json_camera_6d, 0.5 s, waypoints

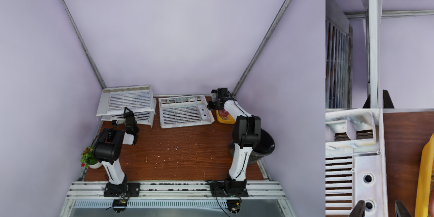R 372 -15 1020, -9 10 99, 100 -1 9, 40. L -255 8 917, -43 -71 56, 2 -62 -78, 11. Camera 891, -2 -63 -78
{"right": {"position": [0.372, -0.015, 1.020], "rotation": [-0.015, -0.995, 0.102, 0.996, -0.005, 0.093], "gripper": 0.040}, "left": {"position": [-0.255, 0.008, 0.917], "rotation": [-0.904, 0.324, -0.278, 0.016, -0.624, -0.781], "gripper": 0.011}}

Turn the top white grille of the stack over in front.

{"right": {"position": [0.372, -0.015, 1.020], "rotation": [-0.015, -0.995, 0.103, 0.996, -0.005, 0.093], "gripper": 0.040}, "left": {"position": [-0.255, -0.001, 0.906], "rotation": [-0.904, 0.351, -0.245, 0.001, -0.570, -0.822], "gripper": 0.000}}
